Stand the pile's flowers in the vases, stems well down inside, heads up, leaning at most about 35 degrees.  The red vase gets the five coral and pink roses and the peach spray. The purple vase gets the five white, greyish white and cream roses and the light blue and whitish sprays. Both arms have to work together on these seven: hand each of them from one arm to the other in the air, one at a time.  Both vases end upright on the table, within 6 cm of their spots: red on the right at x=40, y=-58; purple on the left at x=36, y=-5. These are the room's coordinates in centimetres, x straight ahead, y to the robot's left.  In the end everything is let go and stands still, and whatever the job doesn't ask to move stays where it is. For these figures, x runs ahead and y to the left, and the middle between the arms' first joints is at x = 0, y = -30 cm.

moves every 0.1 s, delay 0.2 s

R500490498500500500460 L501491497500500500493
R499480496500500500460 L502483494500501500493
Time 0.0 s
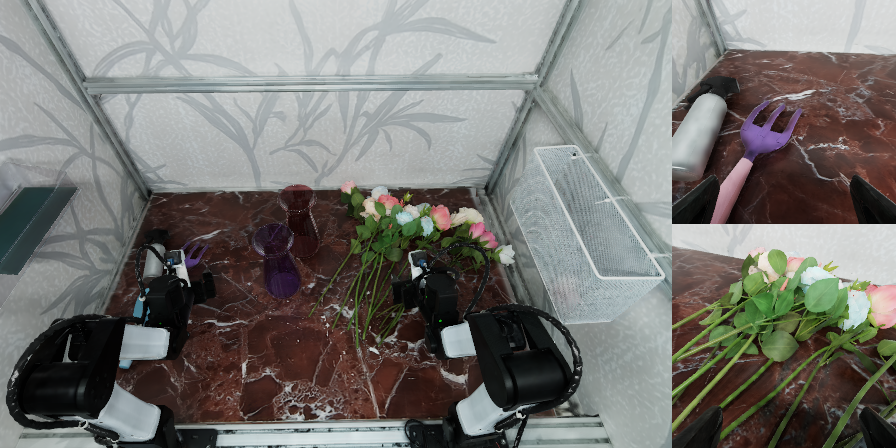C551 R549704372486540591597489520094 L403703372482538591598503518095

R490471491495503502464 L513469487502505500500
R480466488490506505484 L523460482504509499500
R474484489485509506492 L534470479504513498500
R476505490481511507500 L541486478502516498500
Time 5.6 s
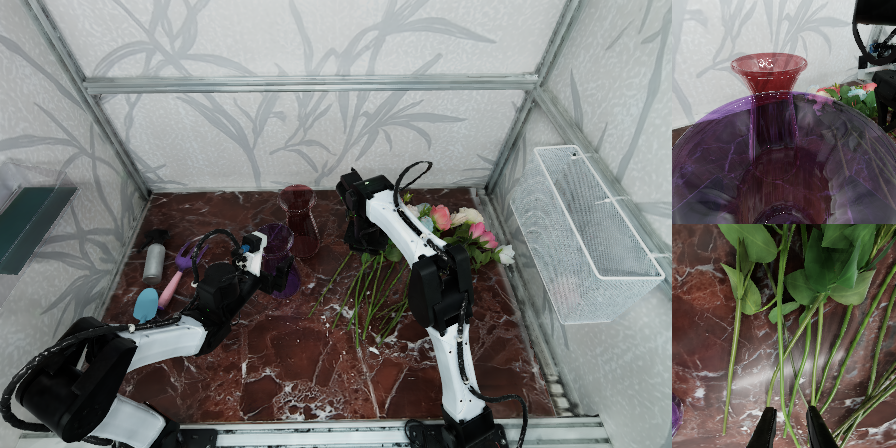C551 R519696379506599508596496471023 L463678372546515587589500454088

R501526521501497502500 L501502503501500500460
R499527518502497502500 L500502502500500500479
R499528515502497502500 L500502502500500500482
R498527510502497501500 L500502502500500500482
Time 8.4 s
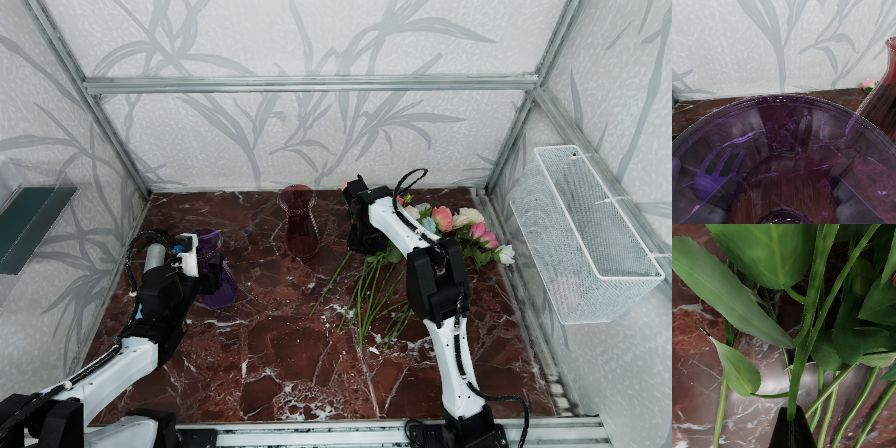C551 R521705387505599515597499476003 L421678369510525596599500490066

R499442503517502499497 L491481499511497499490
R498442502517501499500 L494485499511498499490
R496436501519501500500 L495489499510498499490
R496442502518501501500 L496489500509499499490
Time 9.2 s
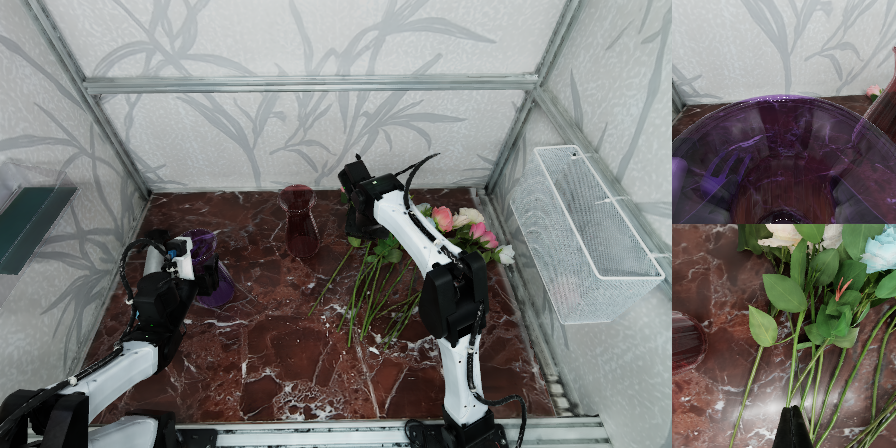C551 R519686386504595531598502479000 L419678369508520598600500491066

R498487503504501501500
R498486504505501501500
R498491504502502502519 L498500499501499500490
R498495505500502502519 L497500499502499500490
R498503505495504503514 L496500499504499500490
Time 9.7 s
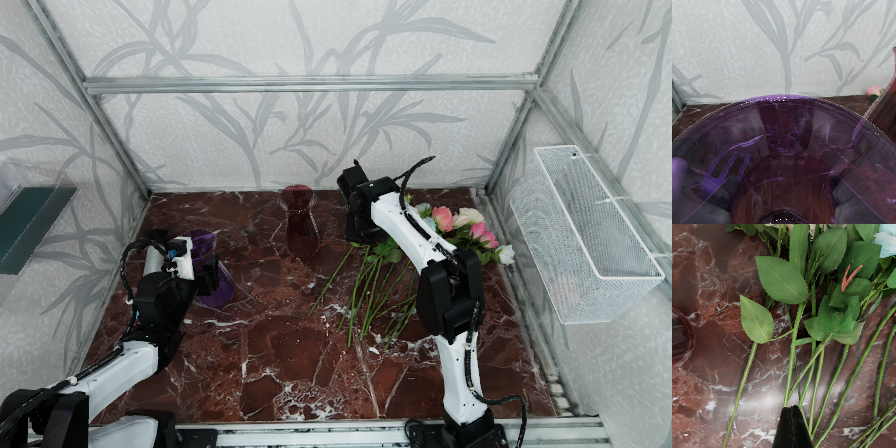C551 R519689385505596527598501480002 L419678369508520598600500491066

R498511507491505504500 L495500498505498500490
R500519505486506504500 L495501498505498500490
R501523502483507505500 L495503497504498500490
R501524499485507504500 L496503498503499500490
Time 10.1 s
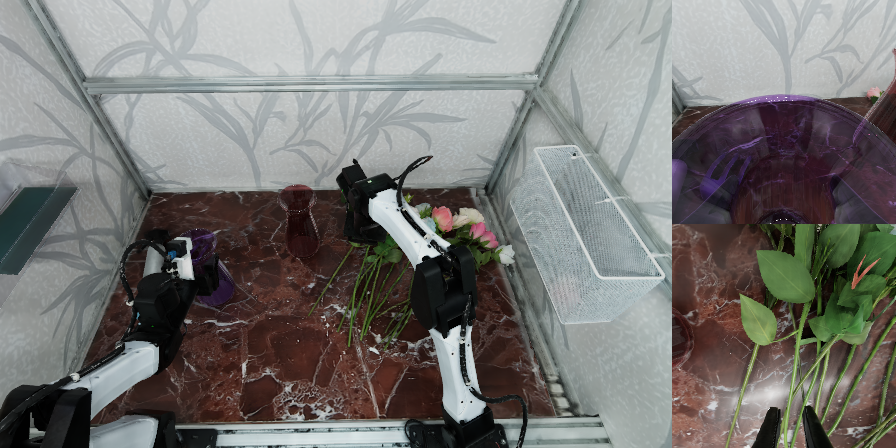C551 R518694387503598519598501478018 L419678369508518598600500492066

R500525497487507504500 L496503497
R499522496491505503500 L496502497502499500522
R498519499496504502500 L496503497501499500522
R498517502500504502500 L496503497501498500517
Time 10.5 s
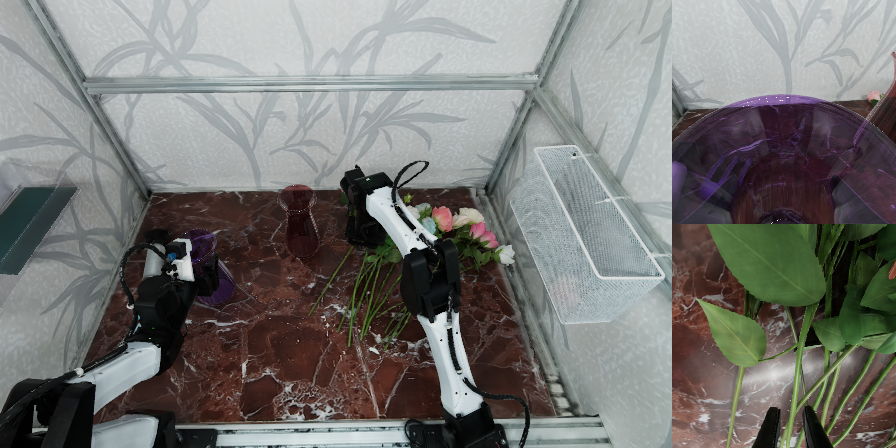C551 R519703387501600504597500474018 L419678369508516598600500492068

R499519504502503501500 L497507497
R499515507503503501500 L498508497
R498507511505503502500 L498506498
R497501511506503502500 L498501490
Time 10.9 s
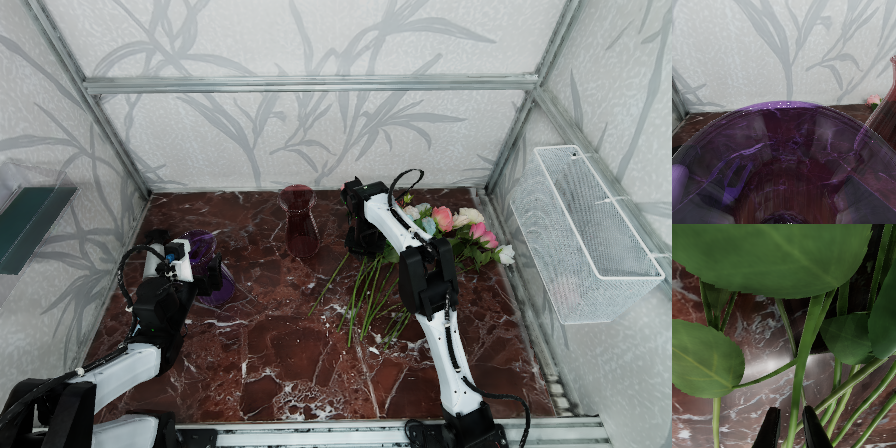C551 R519712384502600497596498474018 L418678369508514599600500492087

R499499508504503501500 L498498481
R499496507504503501482 L497495468
R499493507504503501482 L496494460
R499493507504503501494 L497500470497500500500
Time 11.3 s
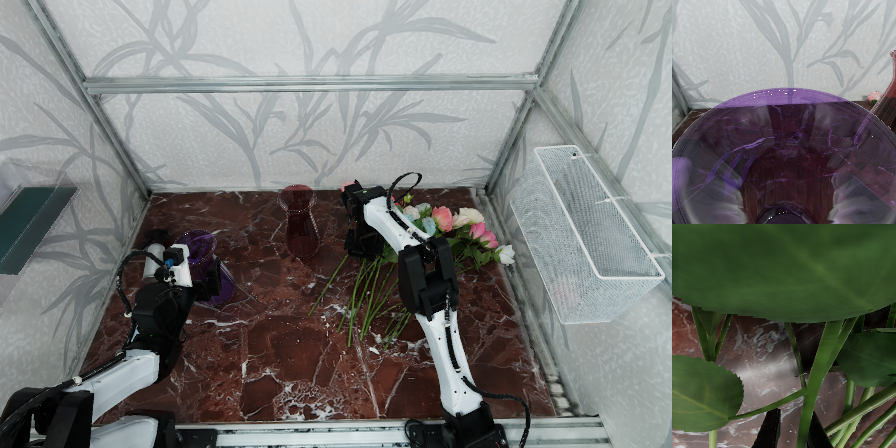C551 R518715385501600499596499474006 L418677364507512599600500493087

R499493506503502501500 L500504469494502500460
R500493505503502501500 L503508467492504501460
R500493505503502500500 L504512470491504501474
R500494505503502500497 L514501476492511501494
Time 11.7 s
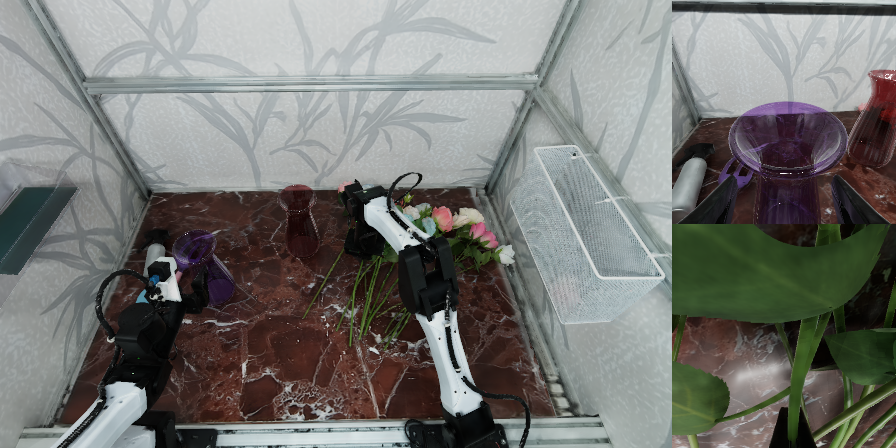C551 R518715385500600499596499473003 L417671353507508599600500493048

R500494505503501500497 L524500485490517501500
R500494505 L524498490490517501500
R500485504505501500497 L530479490496520500500
R500475503507500500497 L535471490497523500500
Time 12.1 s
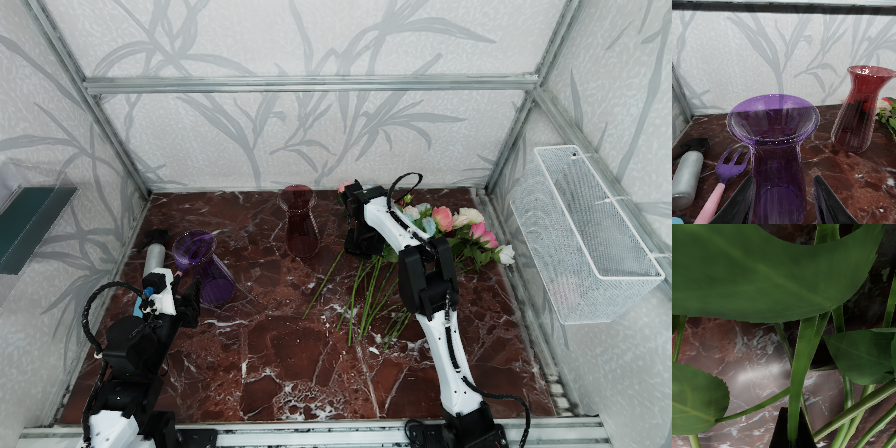C551 R518715386500600499596499471003 L420669347515509598599500485043

R500457501511500499497 L540465489498527500500
R501445495513500498497 L543462488499529500500
R501436490514500496497 L545464487499530500500
R500434487515499495497 L545466485499530500500
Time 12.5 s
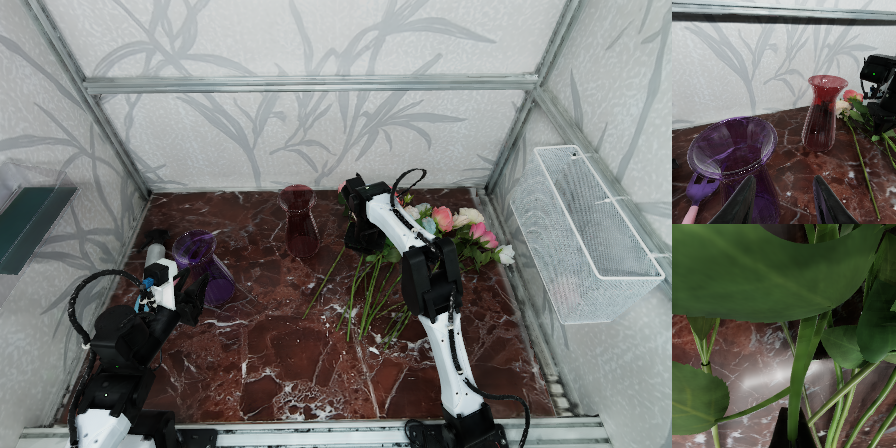C551 R519704388499600510595504470003 L430658346537509592593499463043

R496435486517497496497 L544464484499531500500
R495437486517496496497 L545462483500531500500
R493442490518494498497 L545461482500531500500
R490445496520492500497 L545462481500531500500
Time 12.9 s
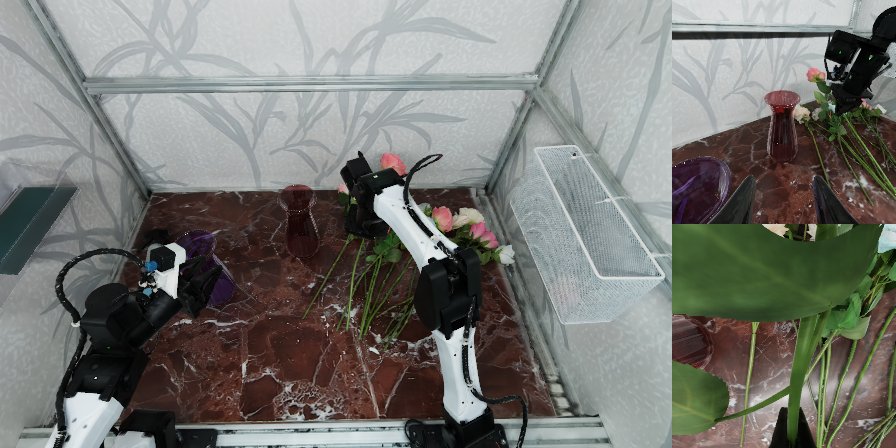C551 R517681385499595530596510472003 L441647344560509580580499440043

R487452500520490501497 L538467481500527500500
R486457502520488501497 L532471482500524500500
R486467504517489500497 L523480484500518500500
R485468505517489500497 L518483485500515500500
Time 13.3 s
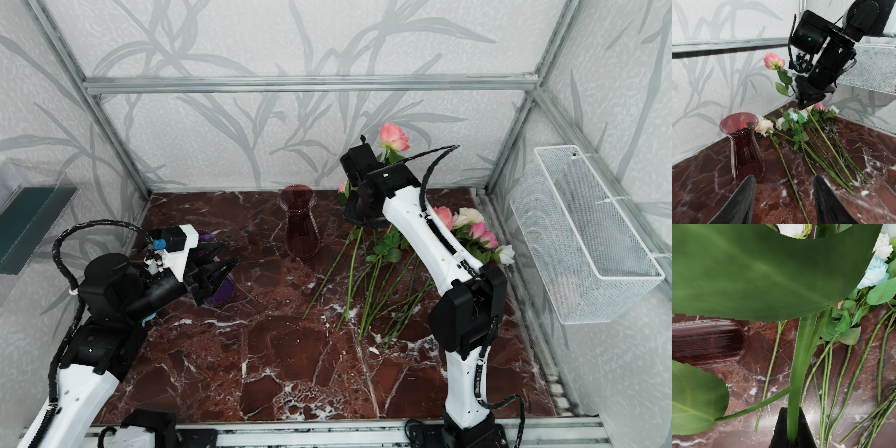C551 R515663384493587548596518480003 L452637343578509562562499422043

R483465506518489500497 L515485486500512500500
R485469505516490500497 L513487488500510500500
R484462504518489501497 L510490489500508500500
R483459504520489502497 L506493490500505500500
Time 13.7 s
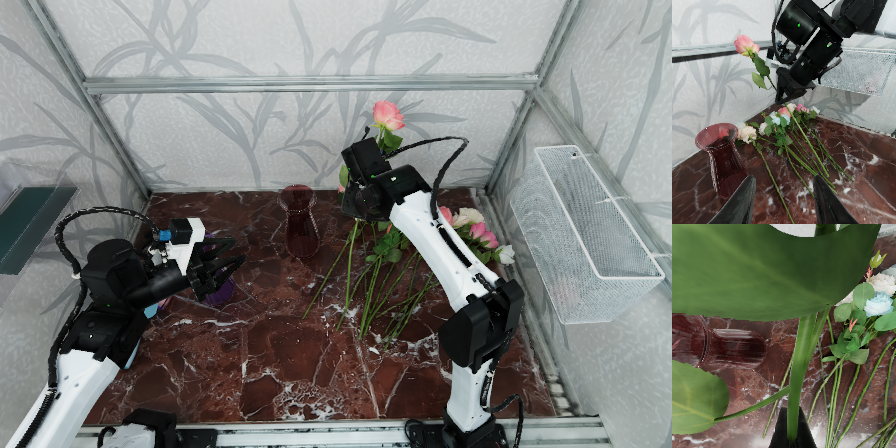C551 R512654385488580559597522490003 L456634341584509554555499416043

R484464504518490501497 L505494491500504501500
R482461504519489502497 L504494492500504501500
R481458505520489502497 L504494492500504500500
R482464505518490501497 L503494494
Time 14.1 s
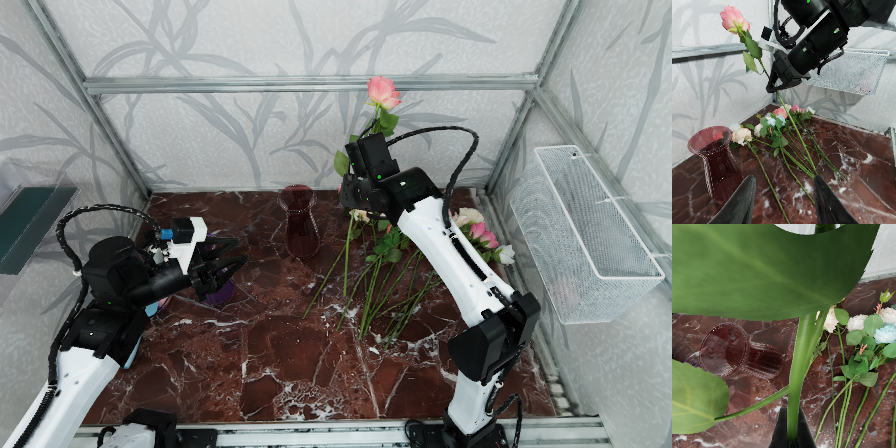C551 R509643385480569570596527501003 L457634340585509552552499415043

R479460504519489502497 L502498496
R478457503520488503497 L501498497
R479462502518488502497 L500498499
R479458501519488503497
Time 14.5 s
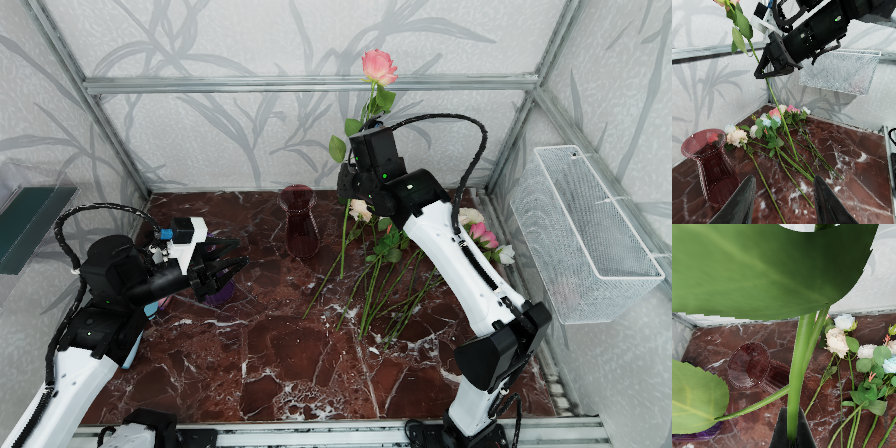C551 R507632387474556579595528511003 L458632339587509549550499413043

R477454501521487503497
R478459501519488503497
R477455501521487503497
R477451500522487504497
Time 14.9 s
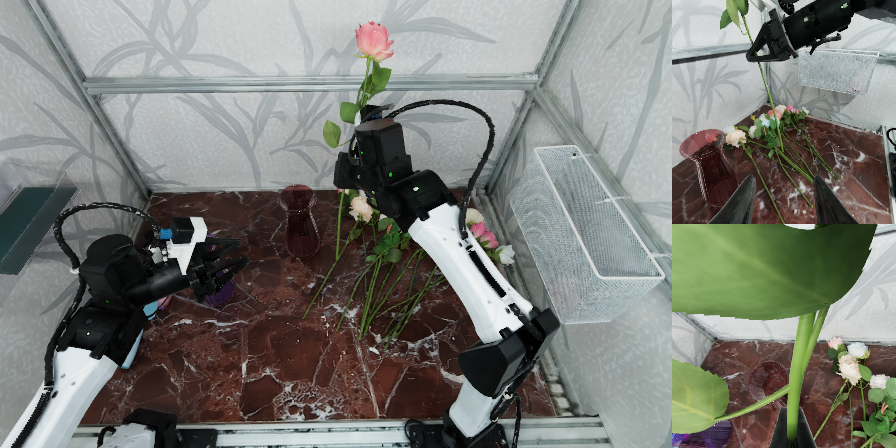C551 R503620388465541584593529525003 L458632339587509549549498413043

R479454499520488503497
R479449498522488504497
R480446497522488504497
R480446497522488504497
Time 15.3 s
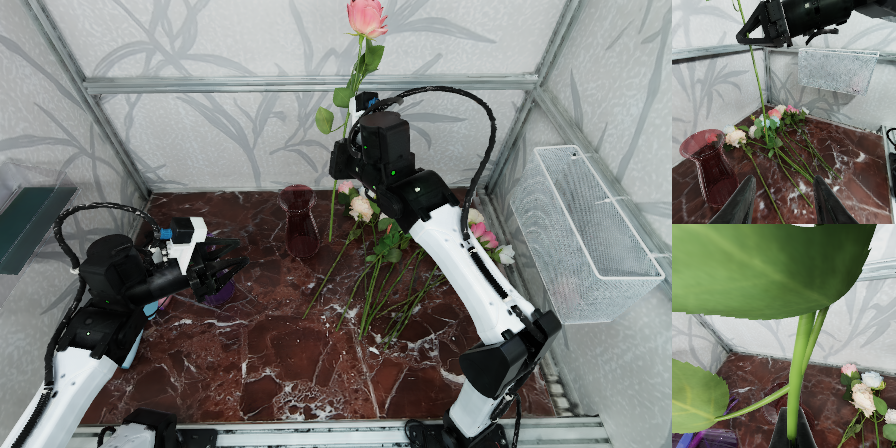C551 R499611389457528586589527536003 L458632339587509549549498413043

R484457497518491503497
R484467499515492502497
R484475501513493501497
R485476501512493501497
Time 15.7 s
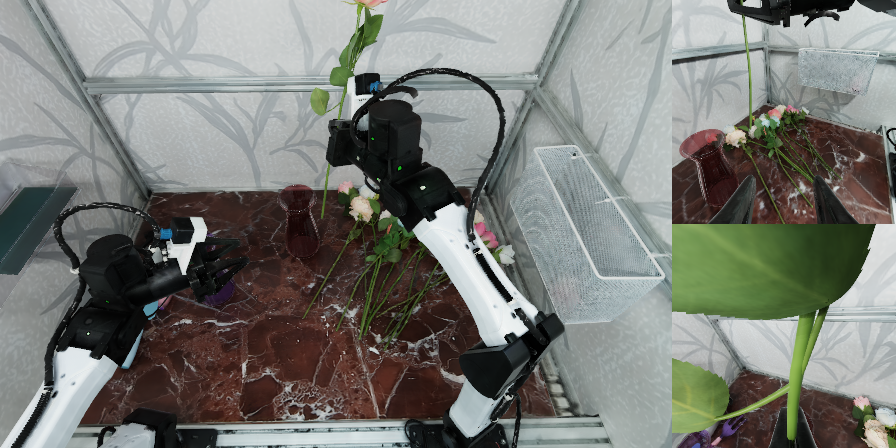C551 R497599388451514586586525545003 L458632339587509549549498413043

R485478502512493501497
R485483503510494500497
R486490504508495500497
R486491505507495500497
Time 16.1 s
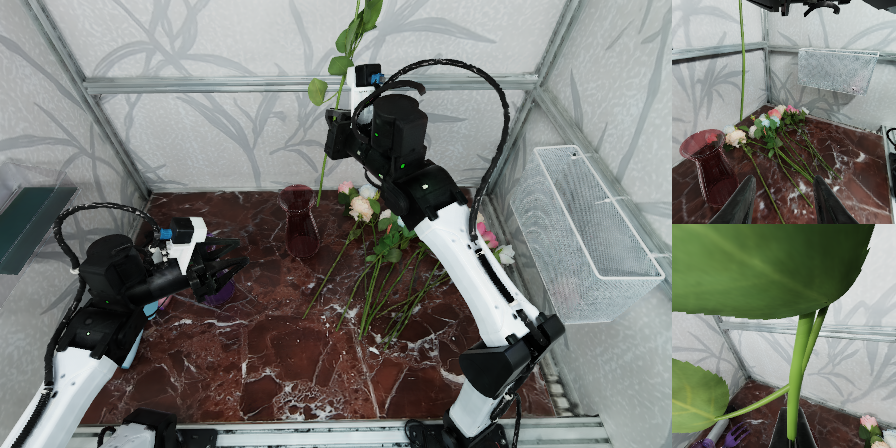C551 R496593387448506585584523550003 L458632339587509549549498413043

R487491505507495500497
R487489505508495500497
R487489504508495499497
R488491503507496499497
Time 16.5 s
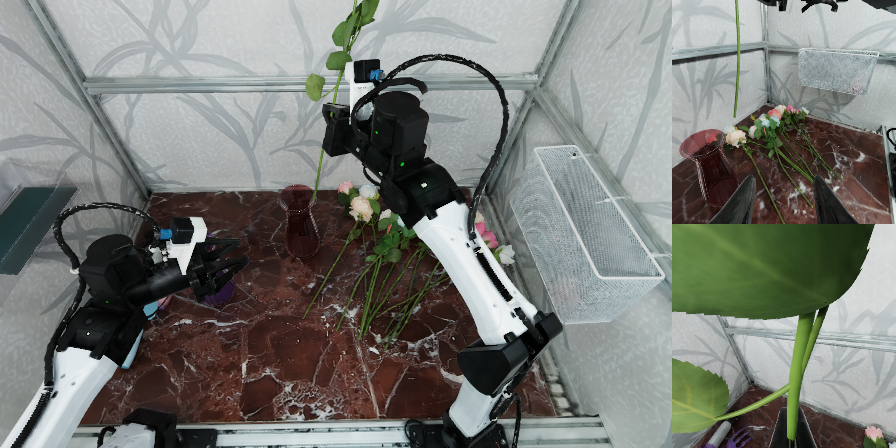C551 R494591387446502584582522553003 L458632339587509549549498413043

R488494503506496499497
R489497503505497499497
R490498504504497499497
R490499504504497499497
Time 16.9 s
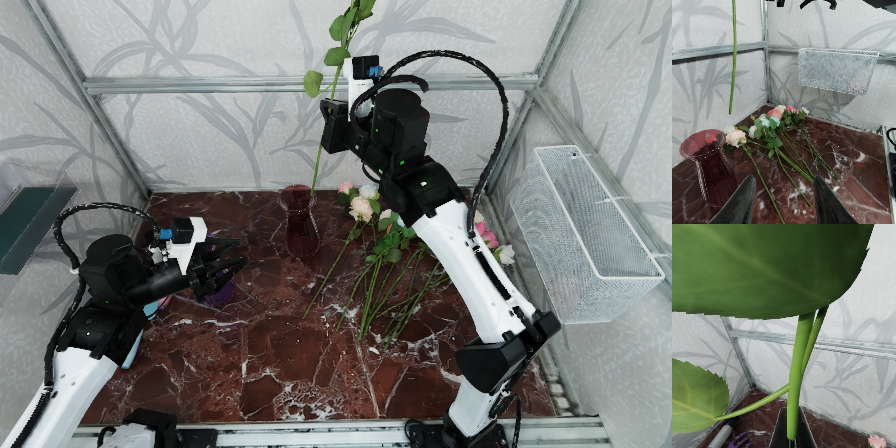C551 R493588387444499583581521555003 L458632339587509549549499413043

R490499504504497499497
R491500504503498499497
R495500503
R498498500
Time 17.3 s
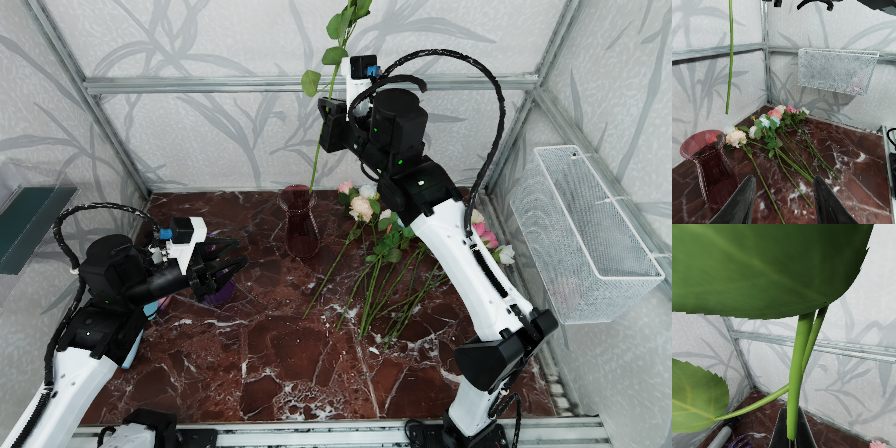C551 R492588388443498582580520556003 L458632339587509549549499413043

R500496498
R500497498
R500498498
hold
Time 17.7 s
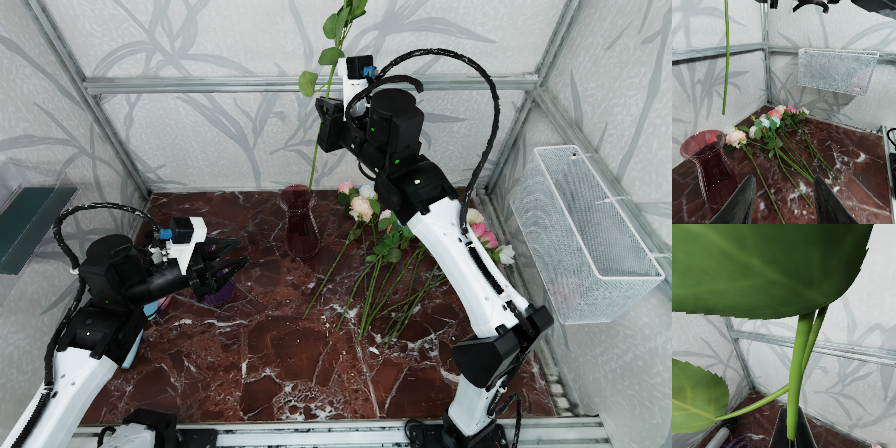C551 R491589389443497582580518557003 L458632339587508549549499413043

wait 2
R496505501501499500497
R491511503502499500497
R485522508503498500497
R480532512503498499497
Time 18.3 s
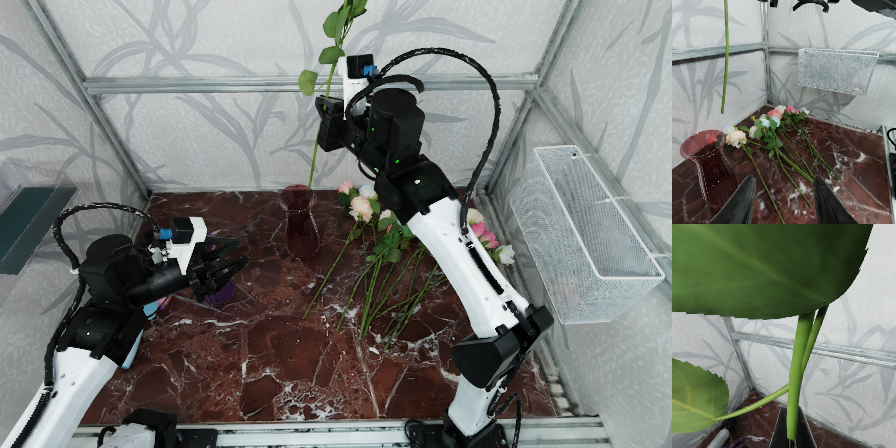C551 R491588389442495582580518557003 L458632339587508549549499413043

R480534515502499499497
R481531517502499499497
R482535521498500497497
R482544525494501495497
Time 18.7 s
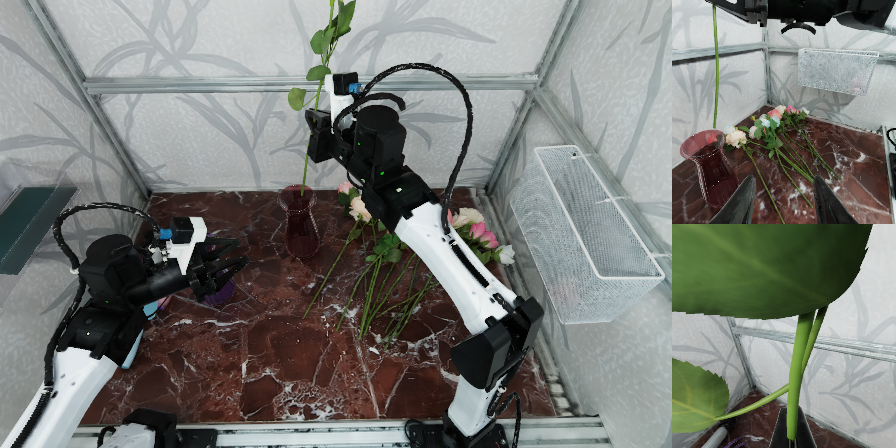C551 R485597392441495580579516559003 L458632339587508549549499413043

R483550526491501493497
R484550525491501493497
R486546524491502493497
R487544523490502492497
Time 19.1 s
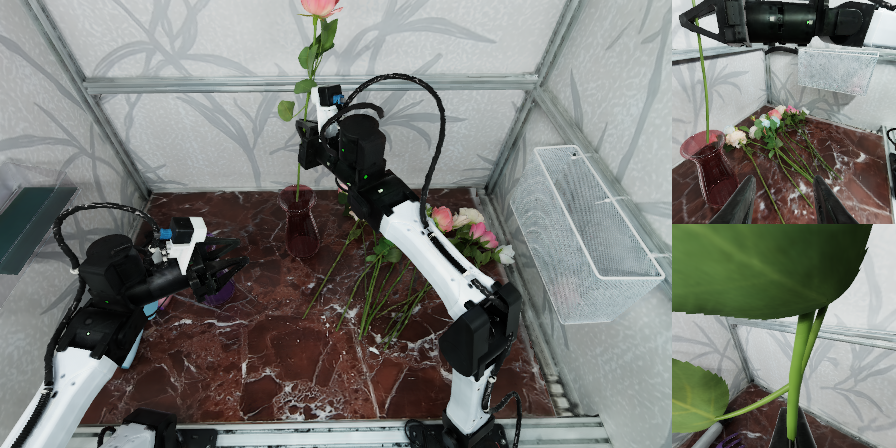C551 R480608398440500580579516559003 L458632339587508549549499413043

R491532516492502494497
R491536516491502493497
R491542517490502491497
R492537516491502492497
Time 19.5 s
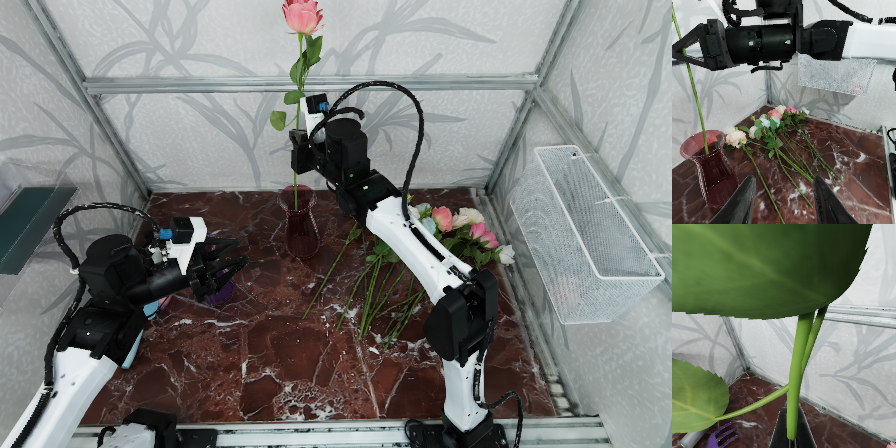C551 R476618404440509580580516558003 L458632339587508549549499413043

R491546517489502490497
R490551518488502489497
R492543515490502491497
R492548513490501490497
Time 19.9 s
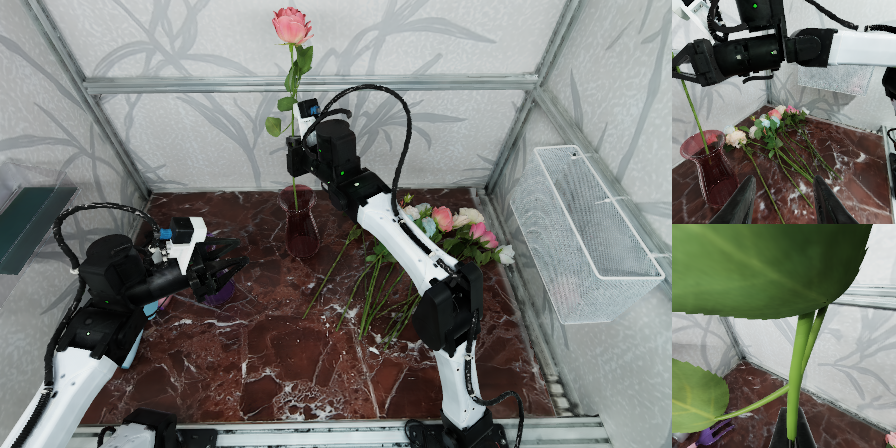C551 R472626409441517579581515557003 L458632339587508549549499413042

R493552511489501489497
R493552510490501489497
R493555508490501488497
R495556504490501488497
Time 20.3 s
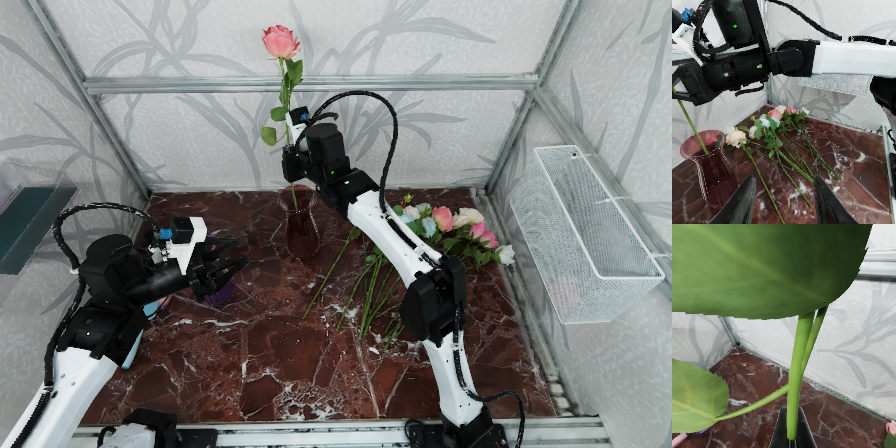C551 R469636413442526577582513556003 L458632339587508549549499413042

R496553503491501489497
R497548501492501490497
R498547501493501491497
R499545501493501491497
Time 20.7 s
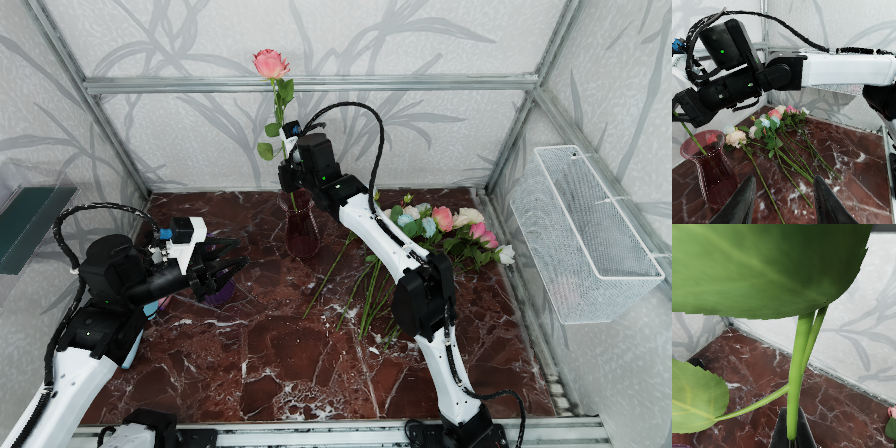C551 R466649414445537575582509556003 L458632339587508549549499413042

R500545501493501492497
R501539501494501493528
R502533501494501494528
R502528501495501495520
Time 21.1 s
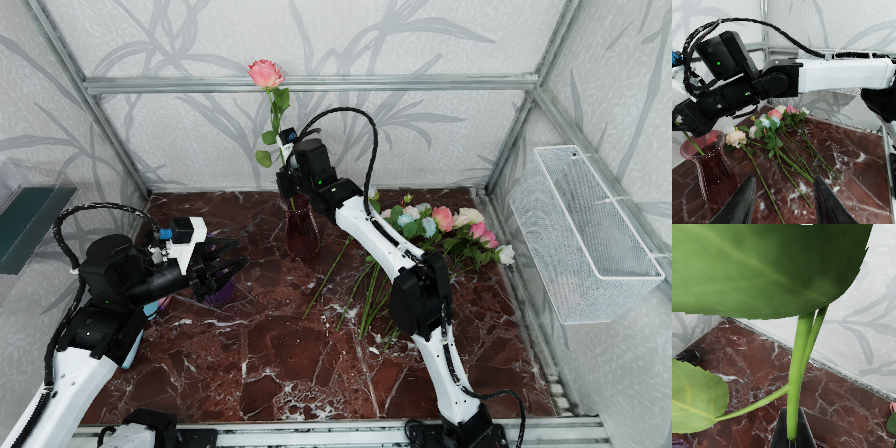C551 R466654414446540574582507557010 L458632339587508549549499413042

R502526501495502496500
R502526501495502496500
R502526501495502496500
R507524493495501496500
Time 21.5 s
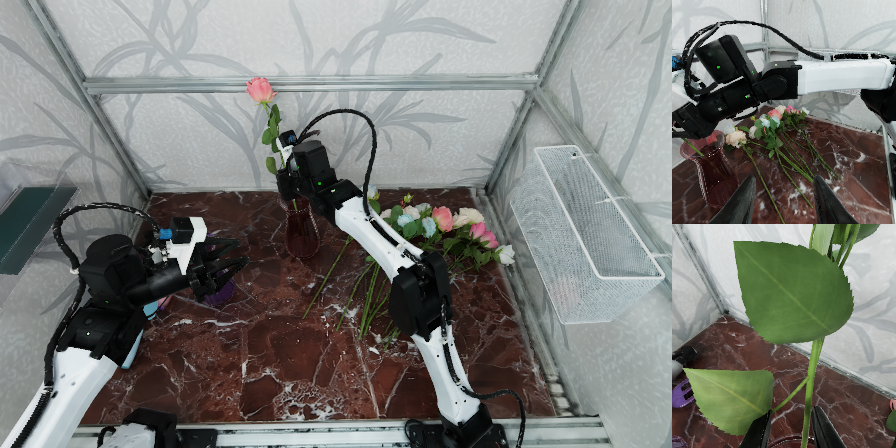C551 R466655414446541574582507557030 L458632339587508549549499413042

R512519485496501497500
R520506473
R527487463
R524486468
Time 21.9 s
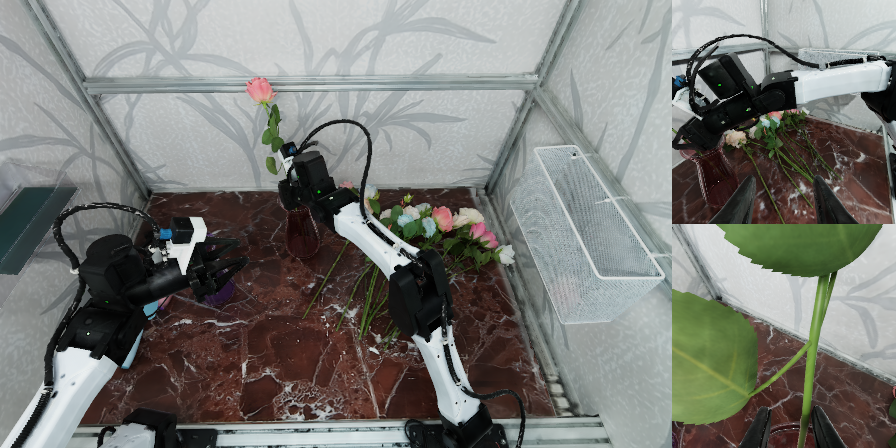C551 R467664412448546572583506556030 L458632339587508549549499413042

R523479469501501502510
R523479469501503502510
R523479469500503502505
R525476467495509501500
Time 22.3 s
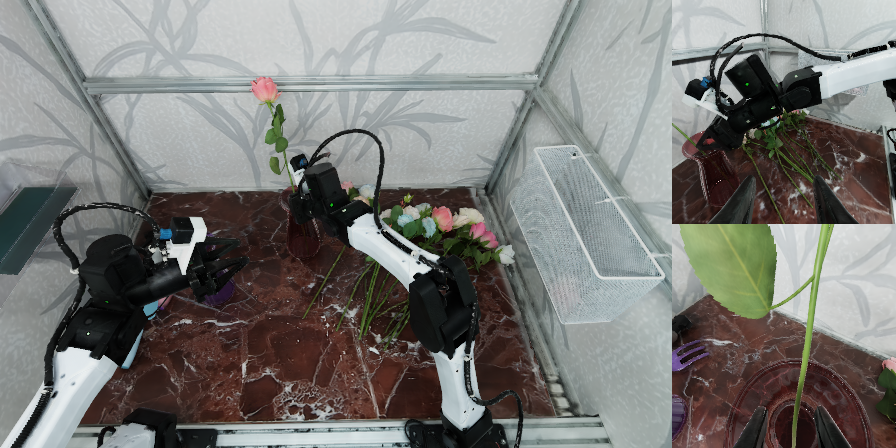C551 R475665402449549571583505556036 L458632339587508549549499413042

R526476467490514500500
R528476464486518499500
R530476463484520498500
R532475466484522498500
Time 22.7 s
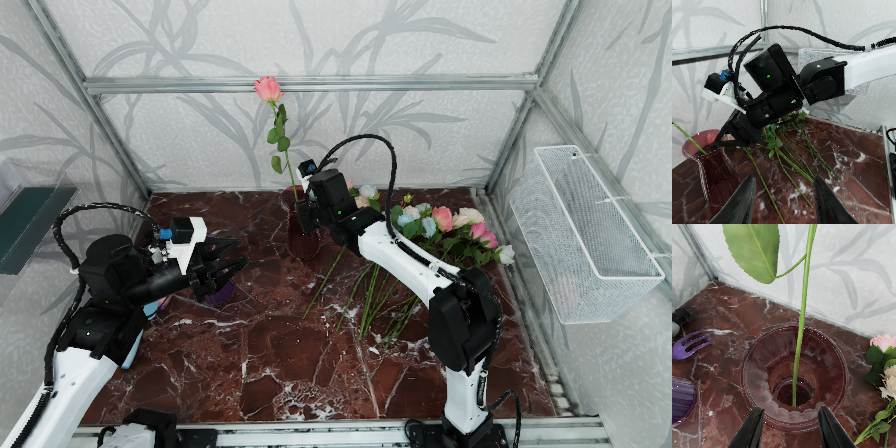C551 R480662393455554571587506549039 L458632339587508549549499413042

R534475467483523498500
R535483466482524498500
R535489466482524498500
R535503467480524498500
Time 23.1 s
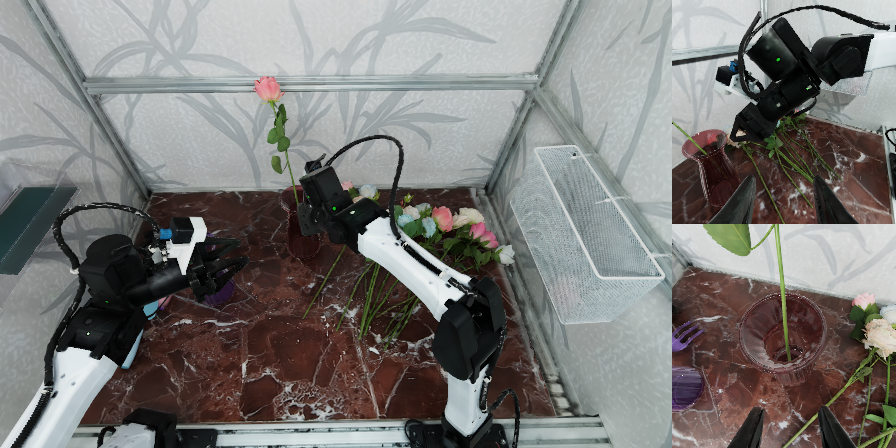C551 R487658383472568568595510530039 L458632339587508549549499413042

R534512468479524497500
R532522472479524497500
R529529473478524497500
R527535475478523498500
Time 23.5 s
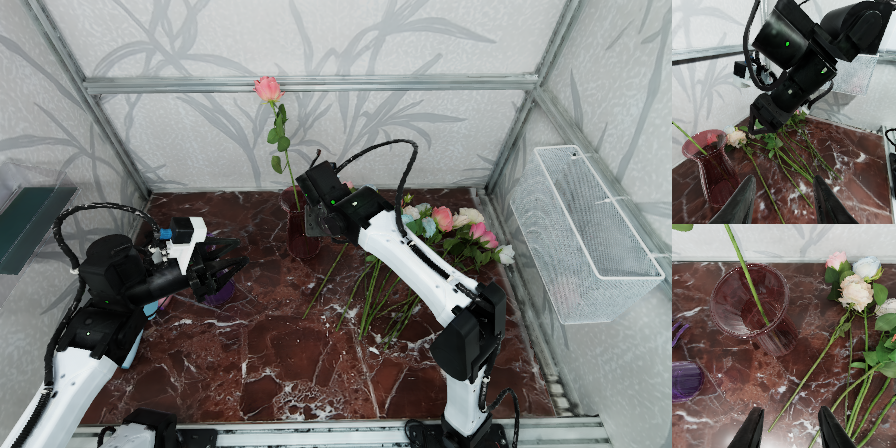C551 R494659375486580559599512507039 L458632339587508549549499413042

R526535477479523499500
R526535478480523500500
R525538477480523500500
R522529482484518500500
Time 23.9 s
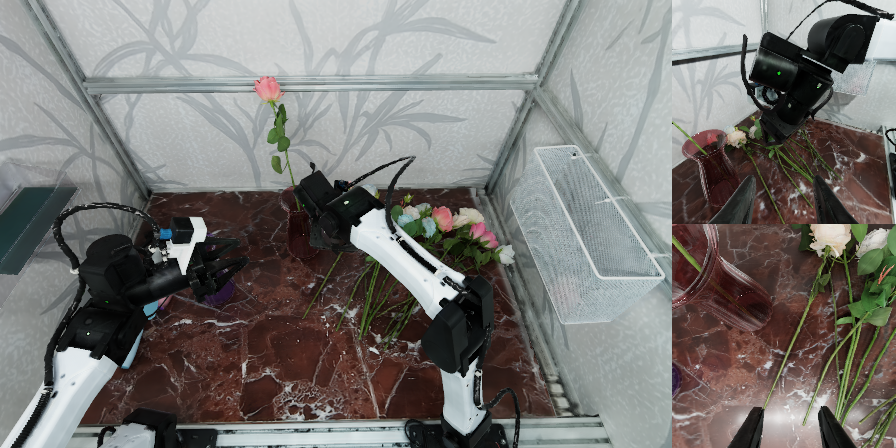C551 R499670369498590544599509487039 L458632339587508549549499413042

R520529483484517500500
R518525484485516500500
R518525484485515500500
R516519486488512499500
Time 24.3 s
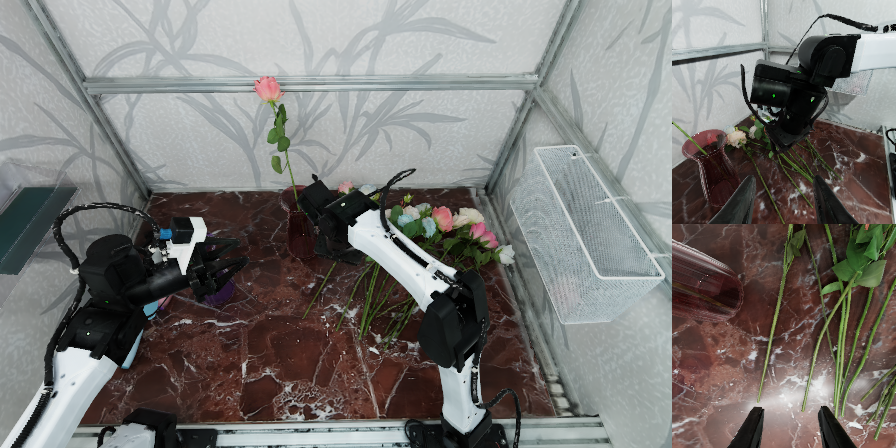C551 R502678366503595533596506472039 L458632339587508549549499413042

R515516487489510499500
R514513487491509500500
R515514488490509499500
R515513488491509499500
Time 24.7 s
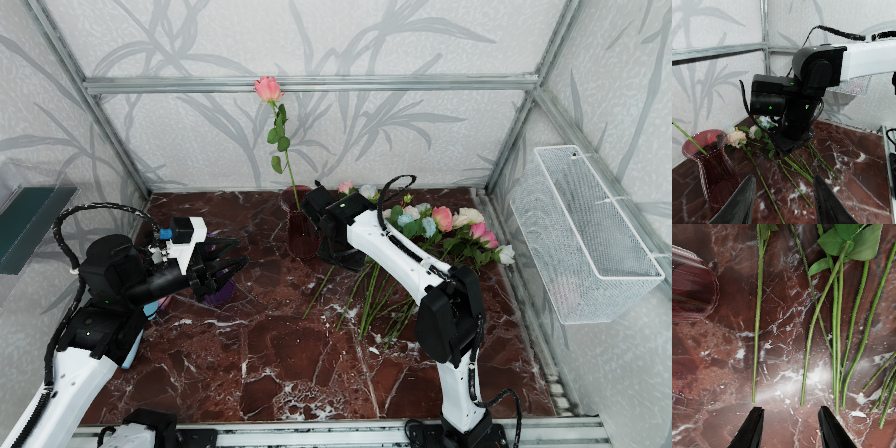C551 R504684364505597524593504463039 L458632339587508549549499413042

R512509490492508499500
R512509489492508499500
R513509490492507499500
R513510489492507499500
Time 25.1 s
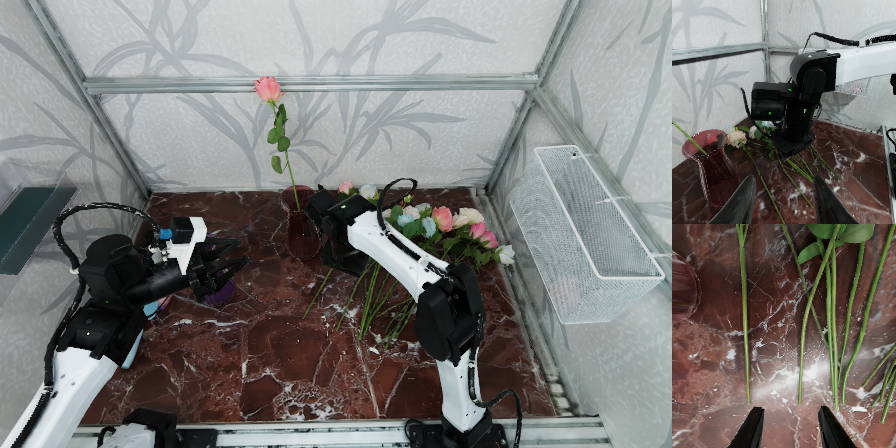C551 R506687363506598519591503458039 L458632339587508549549499413042

R513508490493506499500
R511505491494505498500
R509503493495504498500
R509502493495504498500
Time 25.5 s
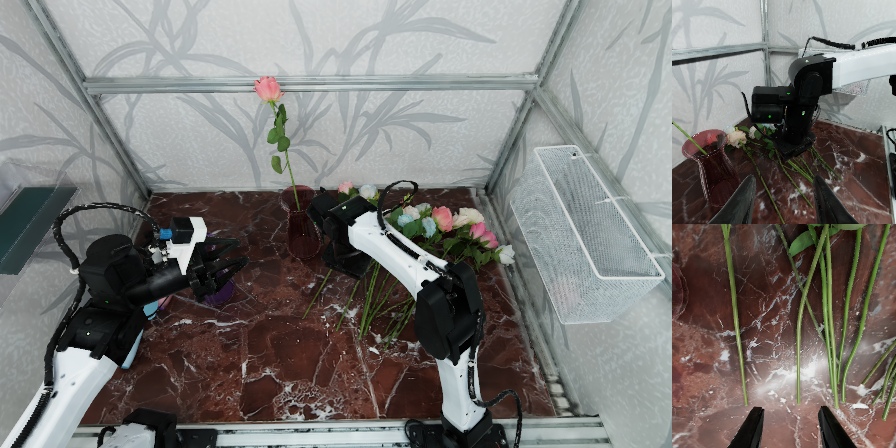C551 R507690361506599515589501455039 L458632339587508549549499413042

R509500494496504499500
R509499494496504499500
R508498494497503499500
R506498495498502499500
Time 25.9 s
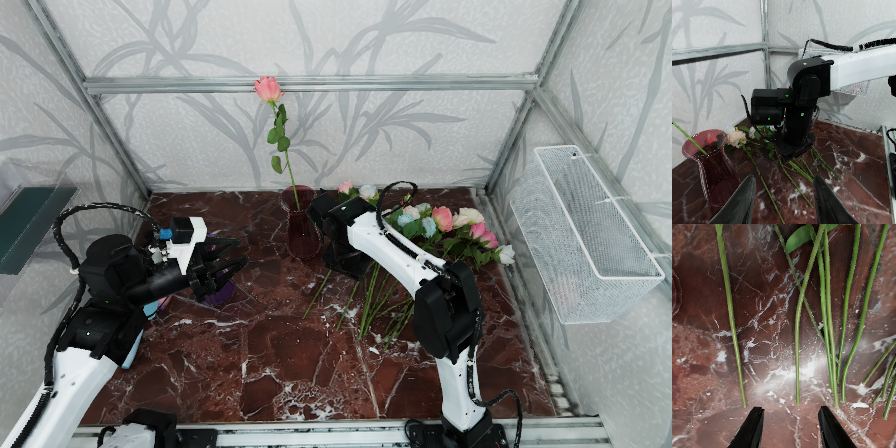C551 R507691361507599513588500453039 L458632339587508549549499413042

R503498497
R501497498
R501498499
R500498500
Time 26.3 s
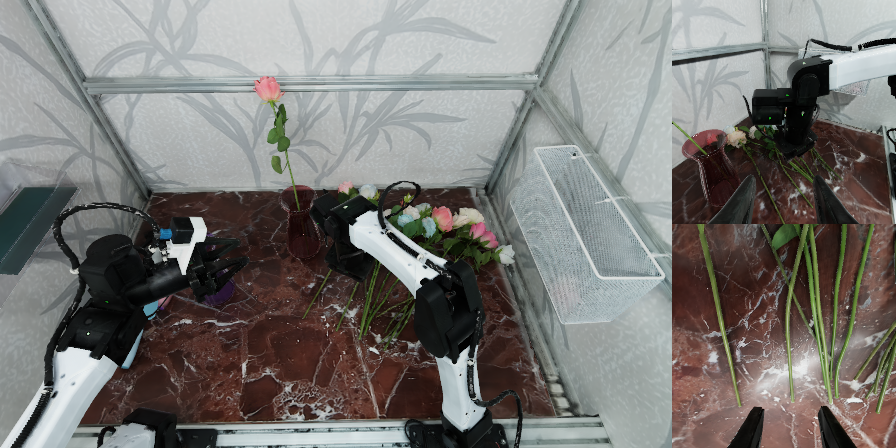C551 R509691360508599510587498451039 L458632339587508549549499413042

R500498501
R500498501
R500498501
R500498501
R500498500
R500498500
R500498500
R500498501
R502500503502501502482
R504503506504502504481
R508508510507503507490
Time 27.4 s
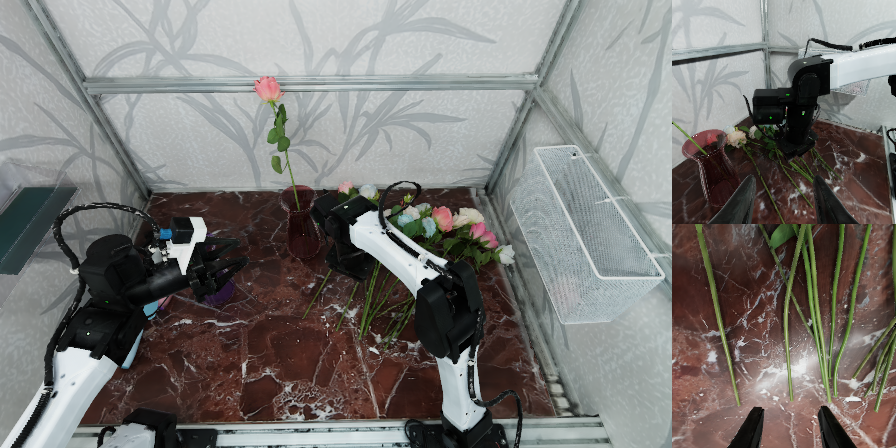C551 R509691360508599511587498451031 L458632339587508549549499413042

R509510515509504509500
R511513522513506513500
R510514528516507516500
R509514531518506517500
